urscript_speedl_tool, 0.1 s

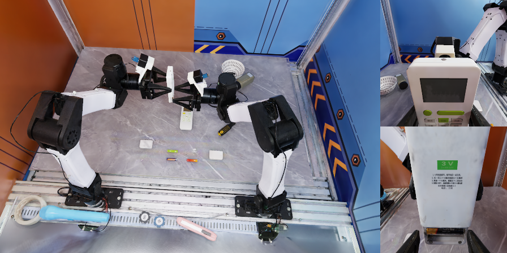R -38 648 513, -100 1 6, 6 2 100, 55. L -68 597 519, 100 0 -6, -6 -3 -100, 54. Camera 842, 1 86 50, 100 -1 0

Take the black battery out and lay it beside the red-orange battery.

speedl(in_tool([0.005, 0.000, 0.002, 0.02, 0.01, -0.04]), a=5) # right
rq_move(115) # right
speedl(in_tool([0.000, 0.000, 0.000, 0.00, 0.00, 0.00]), a=5) # left
rq_move(220) # left
